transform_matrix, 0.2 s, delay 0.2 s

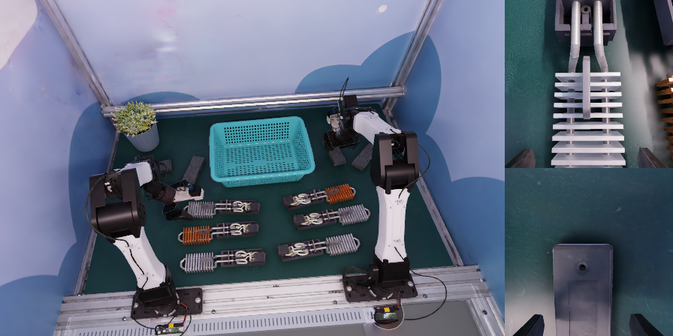R 513 -291 35, 32 6 -95, 18 -98 0, 67. L 295 247 29, -4 -61 -80, -100 9 -2, 79. Camera -193 48 936, 57 -1 -82, -7 -100 -3
right matrix: 0.930 0.185 0.318 0.513 0.174 -0.983 0.060 -0.291 0.323 -0.001 -0.946 0.035; gripper: 0.067
left matrix: -0.085 -0.996 -0.038 0.295 -0.791 0.090 -0.605 0.247 0.606 -0.022 -0.795 0.029; gripper: 0.079

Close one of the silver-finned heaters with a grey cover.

right matrix: 0.937 0.193 0.292 0.506 0.182 -0.981 0.063 -0.289 0.299 -0.006 -0.954 0.021; gripper: 0.066
left matrix: -0.083 -0.996 -0.040 0.294 -0.797 0.090 -0.597 0.248 0.598 -0.018 -0.801 0.022; gripper: 0.078
